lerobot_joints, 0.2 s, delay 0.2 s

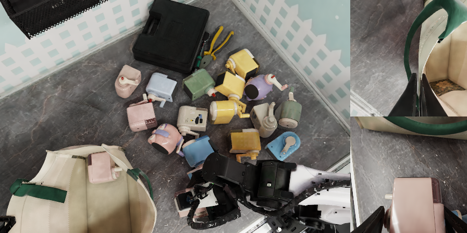R joints 43 70 32 -19 -19 -26, 171 -69 78, 14 59 -80, 97 -26 -2, 77. L joints 11 99 93 -79 30 40, 340 292 198, 16 -47 -87, -49 -80 34, 3. Camera 160 1 820, 29 -18 -94, -53 -85 0
{"right_j1.pos": 42.5, "right_j2.pos": 70.3, "right_j3.pos": 32.4, "right_j4.pos": -19.2, "right_j5.pos": -19.4, "right_j6.pos": -25.9, "right_grip.pos": 81, "left_j1.pos": 11.3, "left_j2.pos": 99.5, "left_j3.pos": 92.6, "left_j4.pos": -78.9, "left_j5.pos": 30.4, "left_j6.pos": 39.5, "left_grip.pos": 4}

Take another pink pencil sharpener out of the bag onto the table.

{"right_j1.pos": 43.0, "right_j2.pos": 72.7, "right_j3.pos": 29.6, "right_j4.pos": -13.8, "right_j5.pos": -18.6, "right_j6.pos": -26.0, "right_grip.pos": 77, "left_j1.pos": 11.3, "left_j2.pos": 99.5, "left_j3.pos": 92.6, "left_j4.pos": -78.9, "left_j5.pos": 30.4, "left_j6.pos": 39.5, "left_grip.pos": 0}
